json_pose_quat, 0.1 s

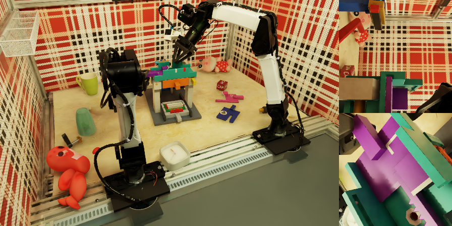R 328 8 259, -4 63 -77, 56 -63 -54, 29. L 344 138 206, 60 -80 0, -1 0 100, 31. Camera -517 394 640, 75 -32 -58, -39 -92 0
{"right": {"position": [0.328, 0.008, 0.259], "rotation": [0.327, -0.899, -0.280, -0.082], "gripper": 0.029}, "left": {"position": [0.344, 0.138, 0.206], "rotation": [0.671, 0.671, 0.221, 0.226], "gripper": 0.031}}

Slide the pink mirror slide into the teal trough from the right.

{"right": {"position": [0.319, -0.026, 0.280], "rotation": [0.326, -0.885, -0.311, -0.118], "gripper": 0.033}, "left": {"position": [0.328, 0.149, 0.205], "rotation": [0.672, 0.672, 0.218, 0.222], "gripper": 0.032}}
